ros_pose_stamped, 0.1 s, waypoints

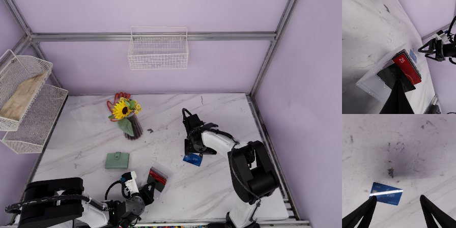R 335 -205 57, 27 -12 -96, -7 -99 10, 83. L 179 12 46, 77 -47 -42, 2 -64 76, 0. Camera -115 -65 882, 63 -1 -78, -2 -100 0
right_pose: {position: {x: 0.3345, y: -0.2050, z: 0.0573}, orientation: {x: 0.988, y: -0.030, z: 0.138, w: 0.055}}
right_gripper: {position: 0.0832}
left_pose: {position: {x: 0.1788, y: 0.0115, z: 0.0464}, orientation: {x: 0.822, y: 0.189, z: 0.383, w: 0.377}}
left_gripper: {position: 0.0000}

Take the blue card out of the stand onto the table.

right_pose: {position: {x: 0.3239, y: -0.1959, z: 0.0629}, orientation: {x: 0.988, y: -0.107, z: 0.104, w: 0.045}}
right_gripper: {position: 0.0873}
left_pose: {position: {x: 0.1757, y: 0.0132, z: 0.0369}, orientation: {x: 0.835, y: 0.176, z: 0.375, w: 0.362}}
